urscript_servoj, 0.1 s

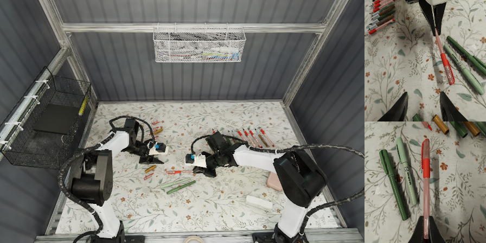R joints 35 105 60 -18 -30 -49, 278 -2 44, 3 64 -77, 100 1 5, 8. L joints -5 103 67 -46 49 96, 323 146 90, 1 -75 -66, -96 17 -21, 46. Camera -134 61 877, 64 -1 -77, -2 -100 -1
servoj([0.6057, 1.8248, 1.0456, -0.3183, -0.5157, -0.8488]) # right
rq_move(233) # right
servoj([-0.0958, 1.7972, 1.1661, -0.8046, 0.8591, 1.6734]) # left
rq_move(132) # left

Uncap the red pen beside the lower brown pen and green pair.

servoj([0.5511, 1.6407, 0.9673, -0.3889, -0.4866, -0.7339]) # right
rq_move(244) # right
servoj([-0.2011, 1.7859, 1.1191, -0.6726, 0.8443, 1.5672]) # left
rq_move(131) # left
